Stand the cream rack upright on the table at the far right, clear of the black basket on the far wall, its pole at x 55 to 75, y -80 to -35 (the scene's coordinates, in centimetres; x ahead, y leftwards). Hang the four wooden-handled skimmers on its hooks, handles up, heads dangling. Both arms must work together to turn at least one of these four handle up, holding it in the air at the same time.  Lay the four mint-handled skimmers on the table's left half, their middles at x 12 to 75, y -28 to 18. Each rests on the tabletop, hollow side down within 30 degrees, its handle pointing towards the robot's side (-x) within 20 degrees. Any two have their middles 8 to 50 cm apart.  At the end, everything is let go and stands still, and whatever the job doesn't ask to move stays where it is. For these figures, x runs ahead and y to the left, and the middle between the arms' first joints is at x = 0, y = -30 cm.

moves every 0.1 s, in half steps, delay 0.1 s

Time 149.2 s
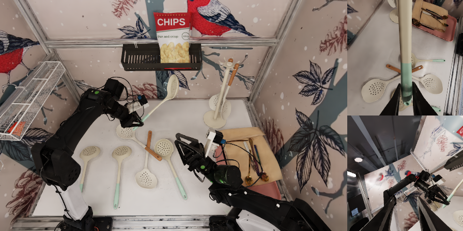C551 R504624324430442542507552585046 L469660366561578512537486408020

R497506499 L564428467497504461490
L570424457495506458490
L561434466499506465490
L557430461497508466490
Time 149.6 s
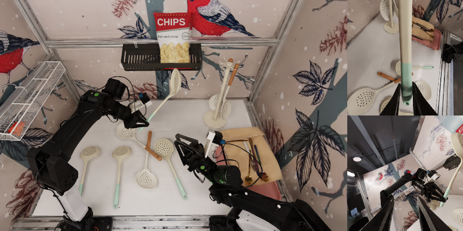C551 R504624324429443542508553584046 L476654360571570509533477408020

L557424457496508464490
L562420448492510461490
L551430458497510466490
L546426453496512464490
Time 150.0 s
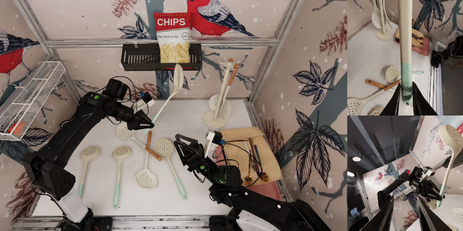C551 R504624324429444543508553584046 L482646353579561503528469409020

L545426450494514465490
L550420438491516462490
L543432450494514470490
L538428446494516470490
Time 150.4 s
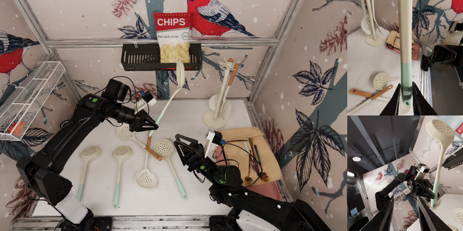C551 R504624324429444543508553584046 L487640347585553497521461410020

L534426441491518469490
L535426434491520467490
L528434444494516470490
L522438449496516473490
